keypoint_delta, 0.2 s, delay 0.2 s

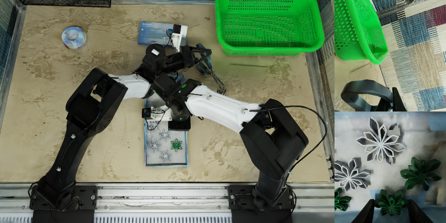R 43 846 244, -6 100 1, 1 -1 100, 46. L 139 745 447, 95 -4 30, 5 -96 -29, 8. Camera 870, 1 95 31, 100 -1 0

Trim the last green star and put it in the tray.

R500504495500498501499500492 L500500500500507502500493498
